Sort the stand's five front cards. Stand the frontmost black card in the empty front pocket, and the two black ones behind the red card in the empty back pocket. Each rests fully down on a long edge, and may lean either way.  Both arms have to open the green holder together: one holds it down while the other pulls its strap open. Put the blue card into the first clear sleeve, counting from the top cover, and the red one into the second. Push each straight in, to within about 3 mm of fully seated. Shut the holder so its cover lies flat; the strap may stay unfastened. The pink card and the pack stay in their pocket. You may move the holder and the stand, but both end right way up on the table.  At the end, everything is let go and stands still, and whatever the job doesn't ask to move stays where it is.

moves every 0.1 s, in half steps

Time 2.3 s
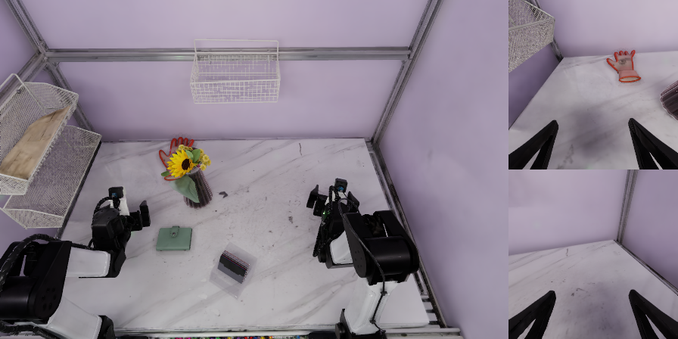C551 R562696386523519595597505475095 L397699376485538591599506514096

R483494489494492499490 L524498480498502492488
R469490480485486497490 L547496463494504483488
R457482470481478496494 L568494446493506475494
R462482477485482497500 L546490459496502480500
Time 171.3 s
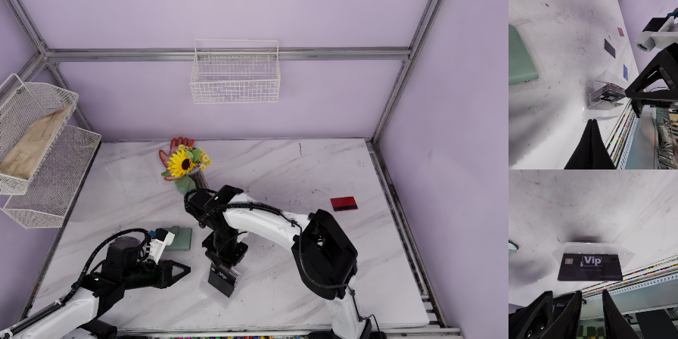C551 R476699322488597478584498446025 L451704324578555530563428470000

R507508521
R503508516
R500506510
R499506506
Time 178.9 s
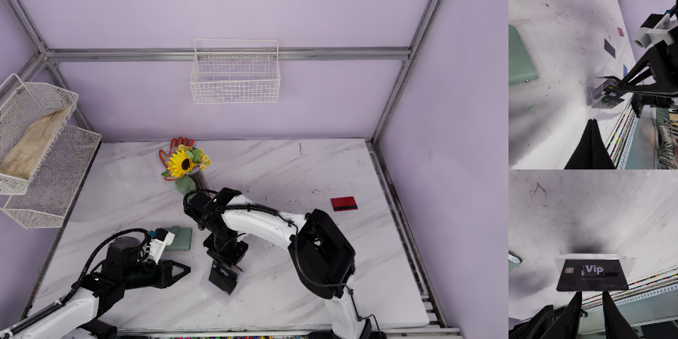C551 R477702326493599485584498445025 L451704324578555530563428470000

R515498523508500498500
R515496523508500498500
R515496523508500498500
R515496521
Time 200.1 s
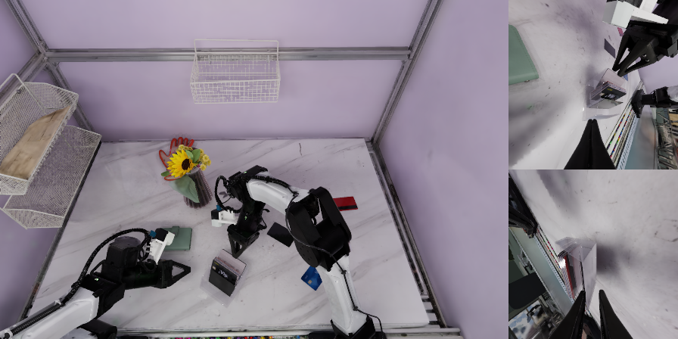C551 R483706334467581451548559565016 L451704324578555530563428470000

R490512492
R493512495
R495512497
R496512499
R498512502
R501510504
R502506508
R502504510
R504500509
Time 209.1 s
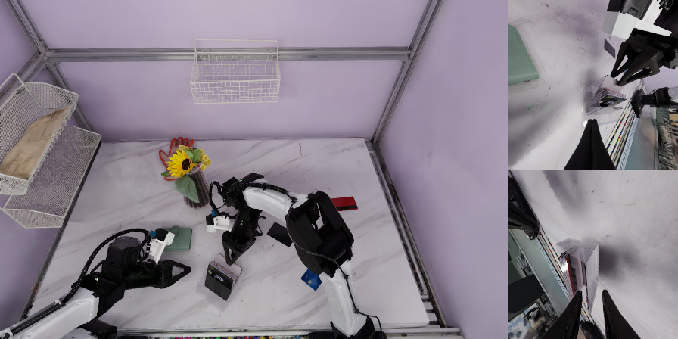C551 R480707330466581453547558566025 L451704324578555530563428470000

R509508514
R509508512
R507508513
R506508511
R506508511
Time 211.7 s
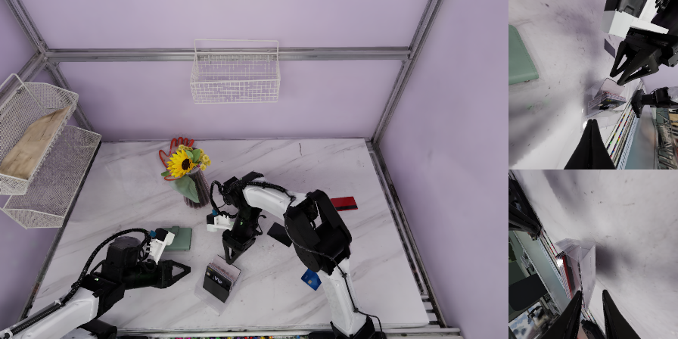C551 R480707330465580451547560564025 L451704324578555530563428470000

R490514484
R496514489
R499514494505498497500
R502514500505496497500
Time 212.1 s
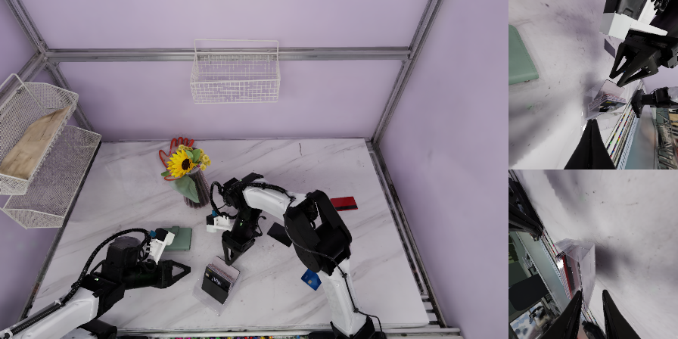C551 R479707330464579450547561563025 L451704324578555530563428470000

R502514502505496497500
R505514505505496497500
R508514507505496497500
R508514510505496497500
R511514514505498497500
R511512514505498495500
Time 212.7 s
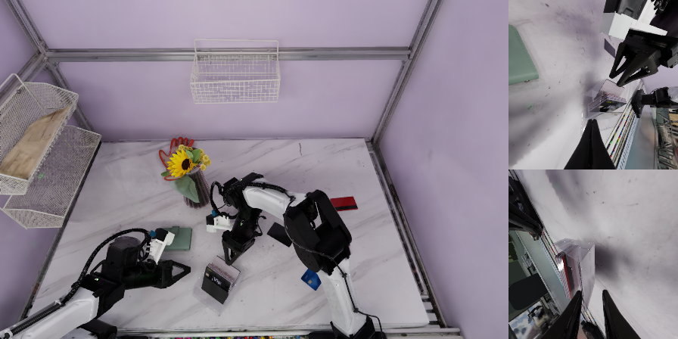C551 R479707330464579450546561564025 L451704324578555530563428470000

R511510512505498495500
R511506512505498495500
R511502512505498497500
R508502509
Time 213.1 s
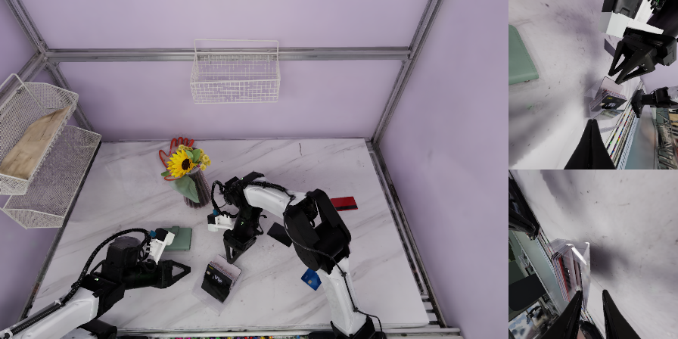C551 R481708332466580451547559565025 L451704324578555530563428470000

R505498505
R503496503
R500494502
R498492502
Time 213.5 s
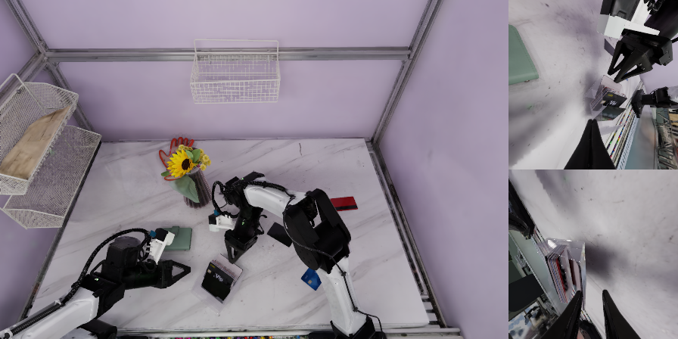C551 R482709332467581452548558566025 L451704324578555530563428470000

R498492500
R498492500
R498492500
R498492500
R498492500
R498492500
R498492500
R498492500
R498494498
R495494497
R494494493
R494496491
R494494489
R493492487
R491490488
R490490484
R488488482
R488488480
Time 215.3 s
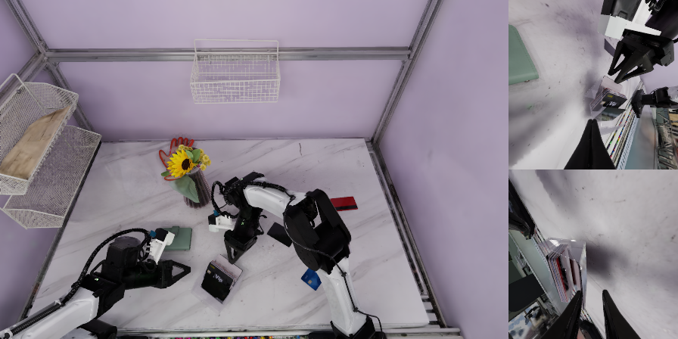C551 R481709332467582452548558566025 L451704324578555530563428470000

R488488480
R488490480
R488490480
R488490480
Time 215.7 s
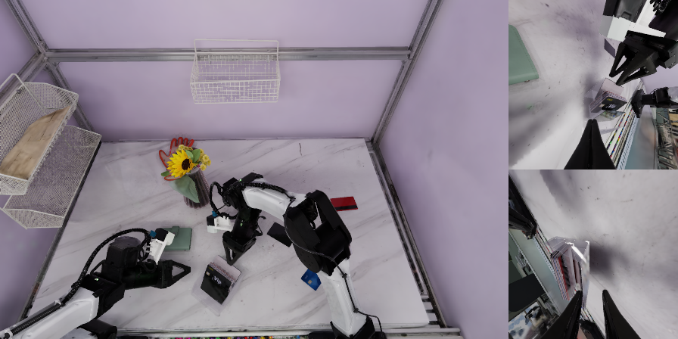C551 R481708330467582452548558566025 L451704324578555530563428470000

R488492480
R488492482
R488490482
R488488482
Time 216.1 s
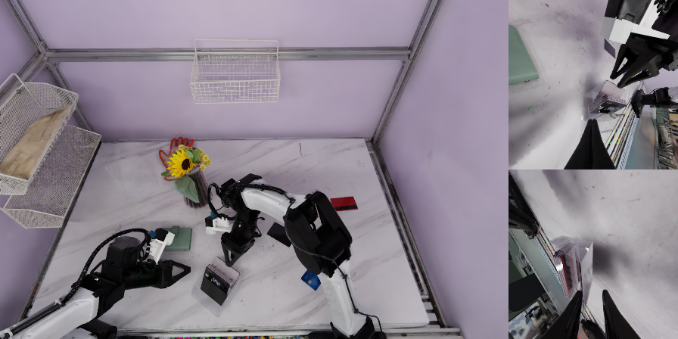C551 R480707329467581452548558566025 L451704324578555530563428470000

R488490484
R491492488
R494492489
R494494491
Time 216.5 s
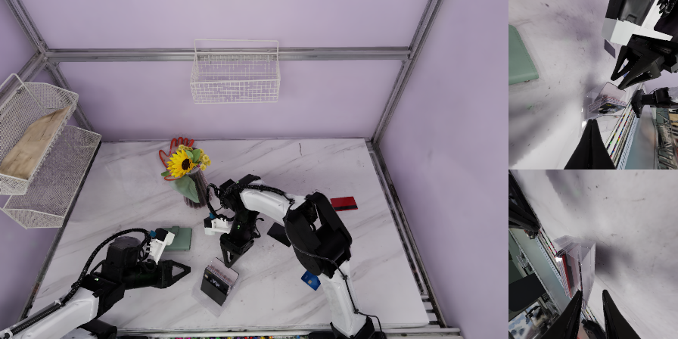C551 R479707328468581452548558566025 L451704324578555530563428470000

R494494491
R494494491
R494494491
R492494493
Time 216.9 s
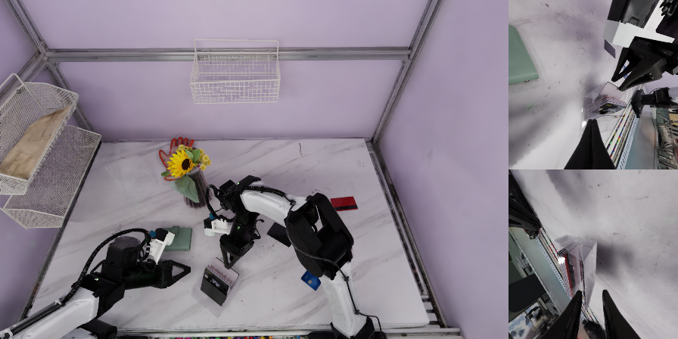C551 R479706327467582452548558566025 L451704324578555530563428470000

R494496499
R496496501
hold
hold
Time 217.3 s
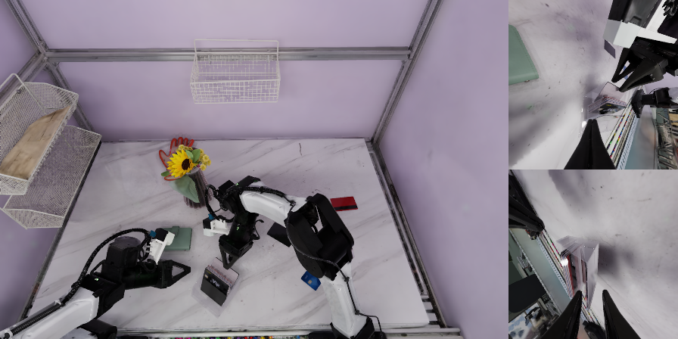C551 R478706327467581452548558566025 L451704324578555530563428470000

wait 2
R498500498
R495502495
R494506491
R494510489
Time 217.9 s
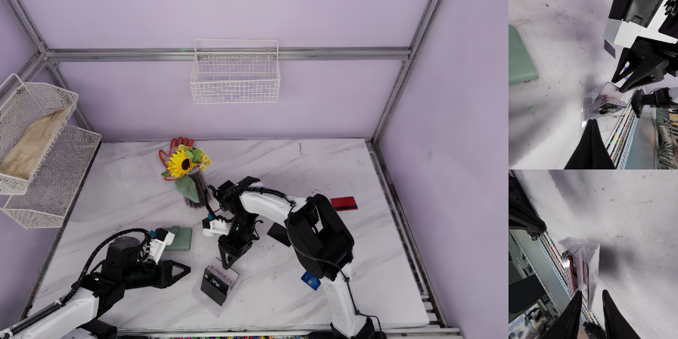C551 R478706327466581453548558566025 L451704324578555530563428470000

R493514487
R494516489
R496512493
R497508497
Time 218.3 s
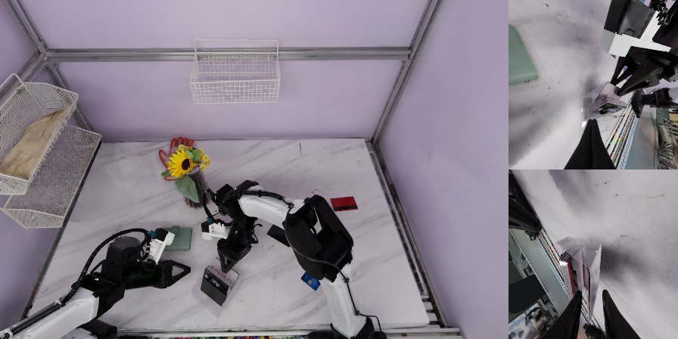C551 R477708325466581453548558566025 L451704324578555530563428470000

R498504498
R498504498
R500504498
R499504496
R501504496
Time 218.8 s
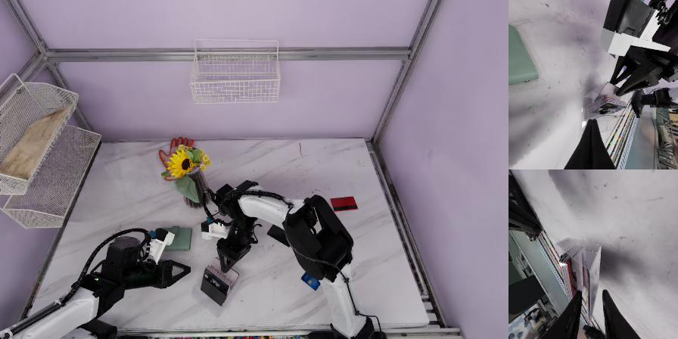C551 R477708325466581453547558566025 L451704324578555530563428470000

R501502496
R500502500
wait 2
R503500503
R506500507
R506500511
R509500514
R510500516
R512500518
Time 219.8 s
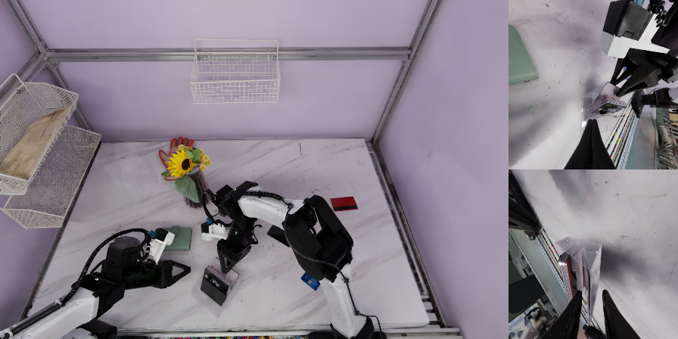C551 R477708325466581452547558566025 L451704324578555530563428470000

R513500522
R513502522
R511500520
R510500518
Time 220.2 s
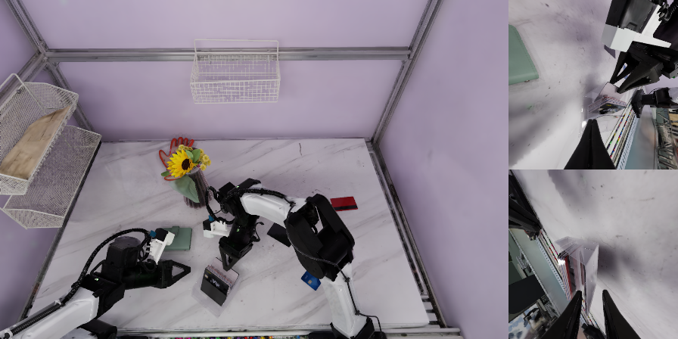C551 R478707327466581453547558566025 L451704324578555530563428470000

R510500516
R512500516
R511504514
R511506512
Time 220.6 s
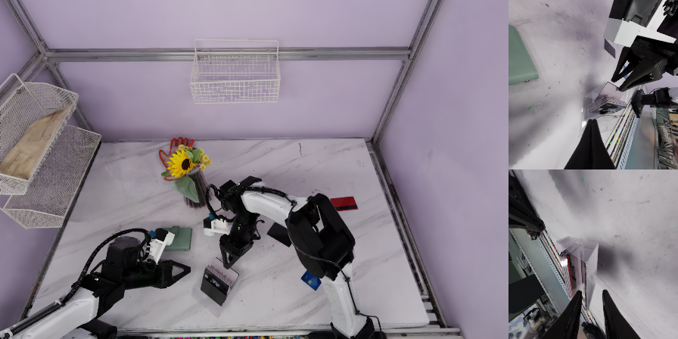C551 R478706327465581453547558566025 L451704324578555530563428470000

R508506510
R508508510
R506508511
R506508511
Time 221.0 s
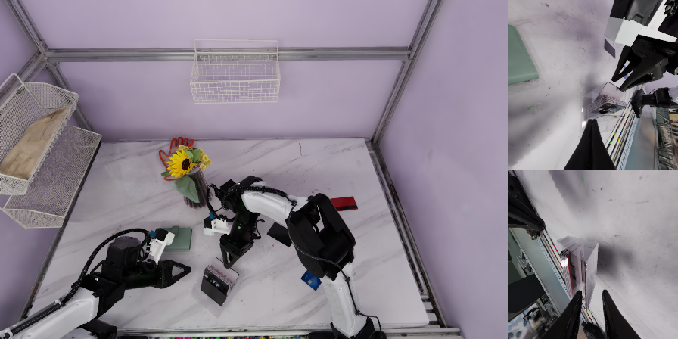C551 R479706328465581453546558567025 L451704324578555530563428470000

R506508511
R507510505
R506510501
R504506499
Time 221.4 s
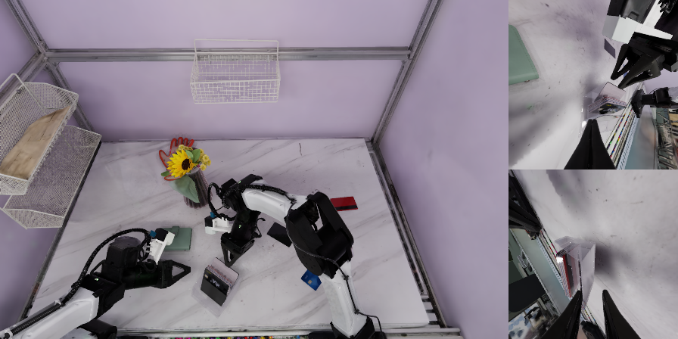C551 R479707329466581452547559566025 L451704324578555530563428470000

hold
hold
hold
hold
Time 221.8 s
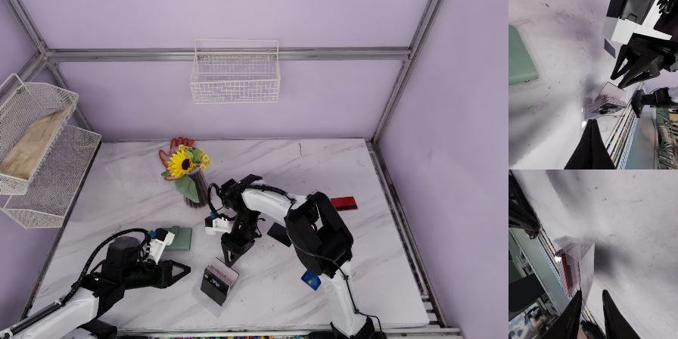C551 R480707329466581452547558566025 L451704324578555530563428470000

R500494500 L499492486498496500500
R500488502503502503500 L498486472498492500500
R498486498506506509500 L508488463494480501500
R497484497509512514500 L519506455484468503500
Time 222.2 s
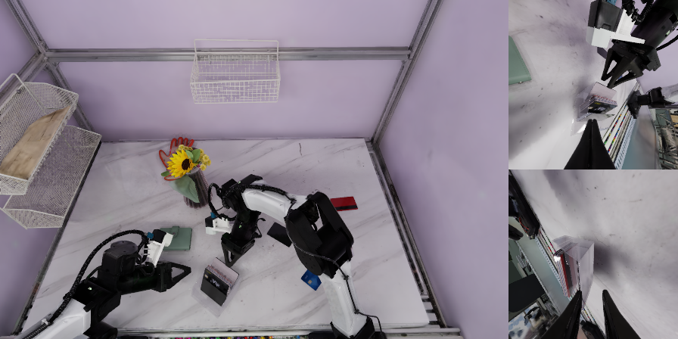C551 R480707329466581453547558566025 L454698320578552534562428467000

R495480495512516518500 L523526456475458506500
R490476494515518521500 L518530468473446508500
R482472500516518525500 L513528483475438507500
R480470502516518527500 L507522494479434507500
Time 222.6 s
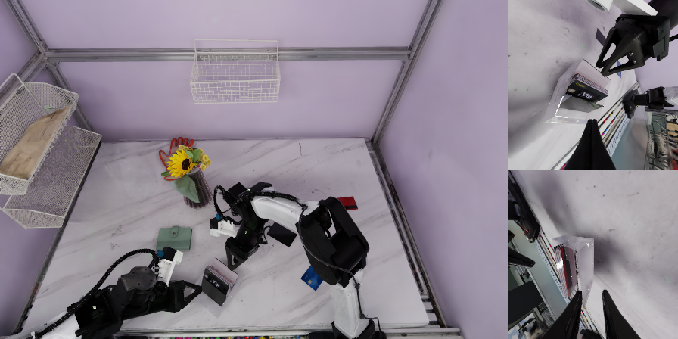C551 R481707327459582460549557566025 L462701309573558535566428481000

R478472505513514524500 L495514513487440505500
R478474505511512520500 L497502523494444501500
R481476506508510519500 L506490527499450496500
R484478501505508515500 L511486520501460494500
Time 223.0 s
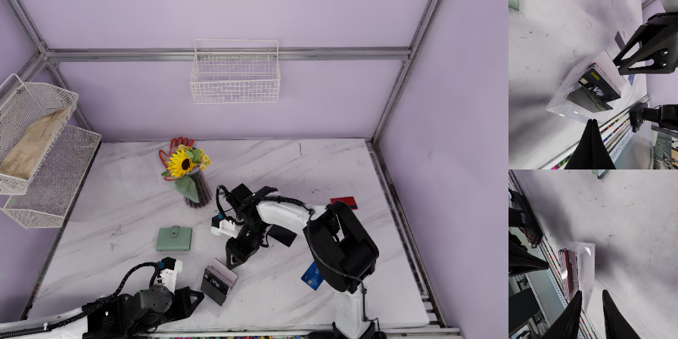C551 R480707327454581465549557566025 L462706307562565544573431499000

R485476499505506513500 L509488523502470491500
R488476501505504513500 L506492525504476491500
R489478498503502512500 L507492525506484490500
R493488497502500508500 L508500519505490493500
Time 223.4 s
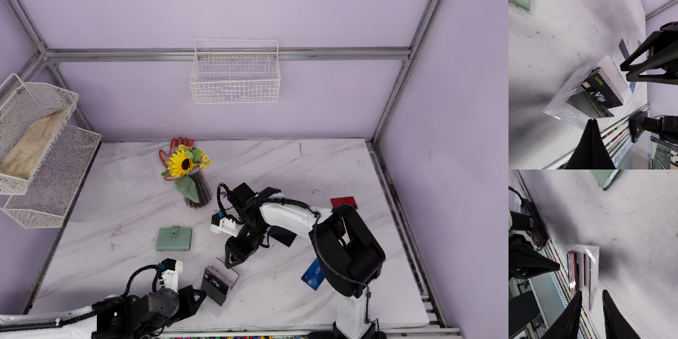C551 R479704327449579467547558566025 L463707309559565549572431506000

R498498498 L505504515505492495500
L503510514505492497500
L498510511504494499500
L494506511504494499500
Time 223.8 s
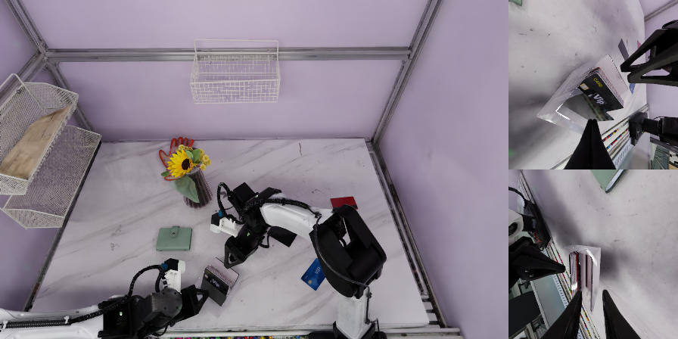C551 R478704327448579467547558566025 L465708310559564549571430506000

L494500510503494497500
L491502508504494499500
L491504508502494502500
L491504508502494502500
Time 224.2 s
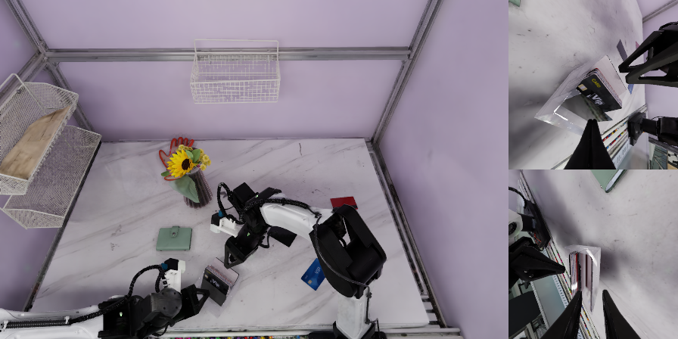C551 R478704327448579467547558566025 L465708310560563550570429505000

L491504508502494502500
L493504506
L495502505
L497500503
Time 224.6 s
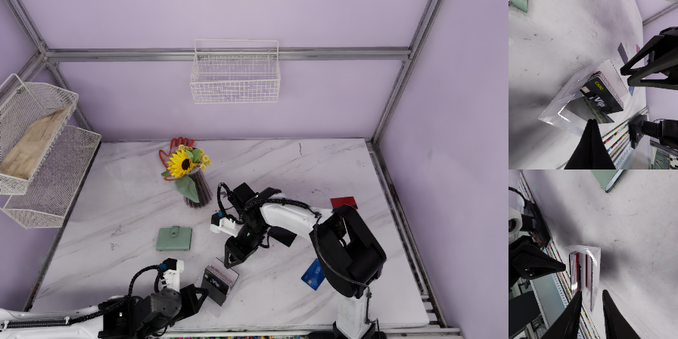C551 R478704327448579467547558566025 L464708311558563552570429506000

hold
hold
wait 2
L500512500
L500522500
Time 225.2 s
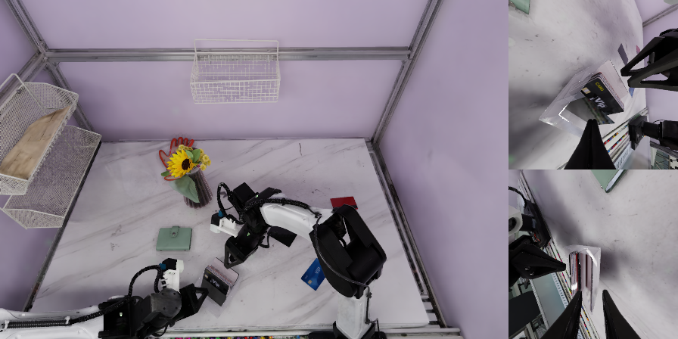C551 R478704327448579467546558567025 L464709311558563552571429507000

R497506497 L500530498
R494512493 L504524499
R494512493 L508510500
R492510493 L503512497
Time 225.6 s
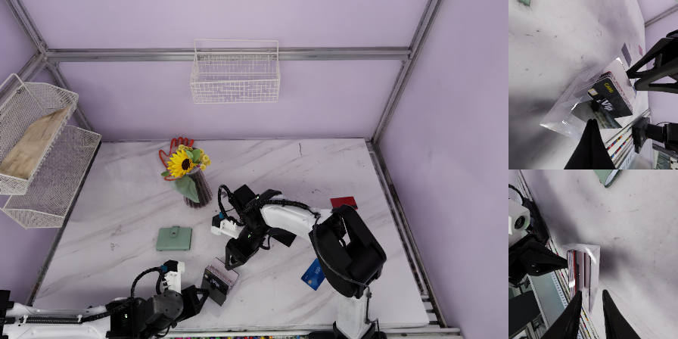C551 R479705326448579467547559566025 L464712311558562553570429507000

R489510494 L499514496
R488512492 L497514495
R488512490 L497514495
R485514489 L494514493
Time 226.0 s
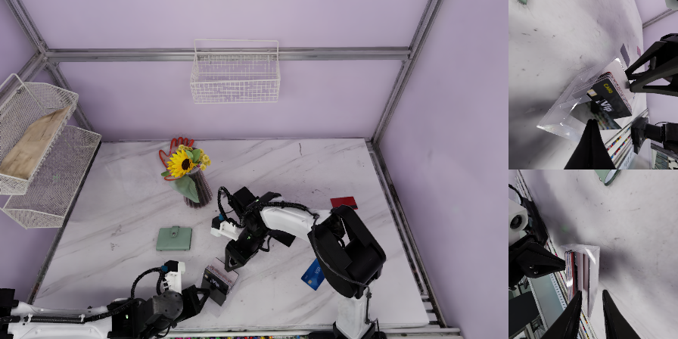C551 R479706326448579467547559566025 L465712311559561553569428506000

R488514490 L494514493
R488510492 L494514493497504505500
R489506496 L494514493497504505500
R491504498 L494514493497504505500
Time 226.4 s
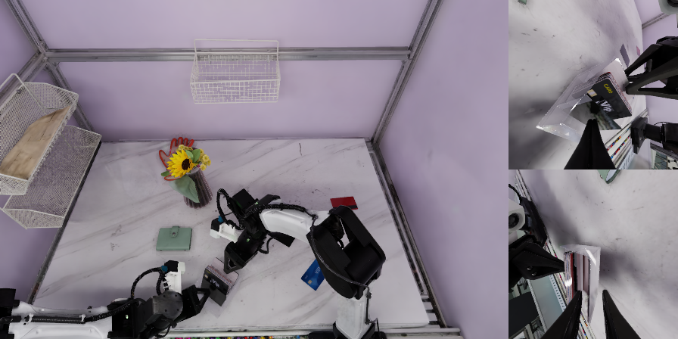C551 R478707325448579467546559566025 L465712312559560553568427506000

R493504495 L494512493497504505500
R493504495 L494512493497504505500
R495504495 L494512493497504507500
R498504498 L494512493497504507500
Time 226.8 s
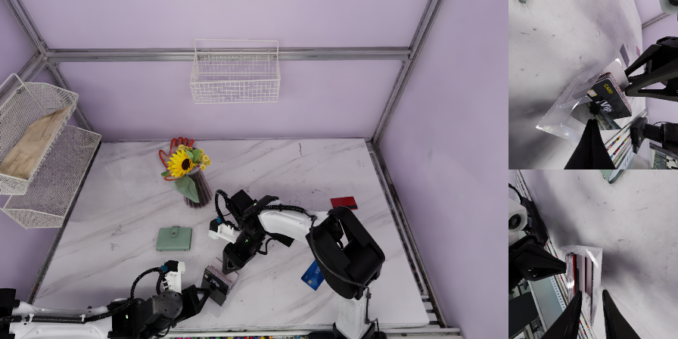C551 R477707324448579467546559566025 L465712312559560553568427507000

R500504500 L494512493499502506500
R500504502 L492512493499502506500
L493512495499502506500
L493512495
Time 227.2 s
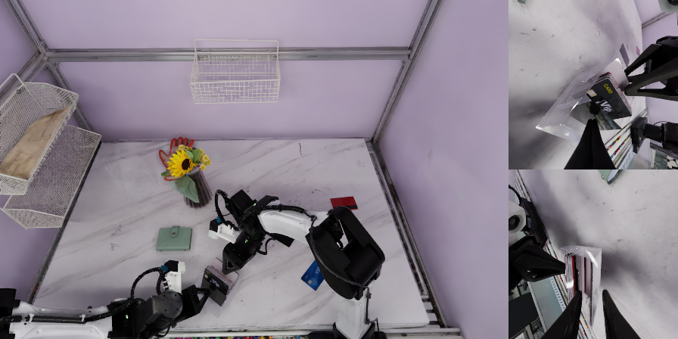C551 R477708325448579468547558566025 L465712312559560553568427506000

L493510495
L493510495
L493510497
L493510497
L493508497
L495506497
L495508497
L495508497
L495508497
L495506497
L495506497
L495506497
L495508497
L495508497
L495506497
L498504498
L498504498
L496506499
L498504498
L498504498
L498504498
L498504498
L498504498
L498504498
L498504498
L498508498
L498516498
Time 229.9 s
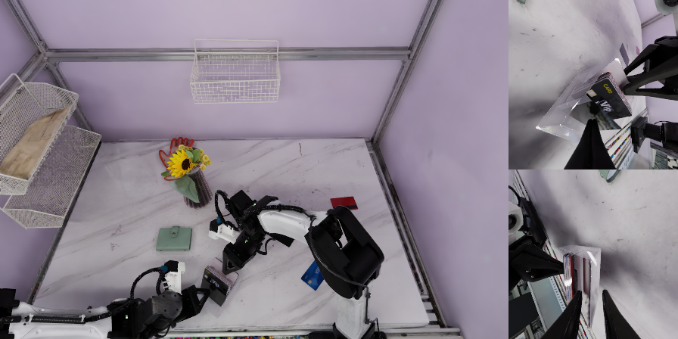C551 R477708325448579467547558566025 L465712312560560553568427506000

L498518498
L496518499
L493518497
L493518495497500505500
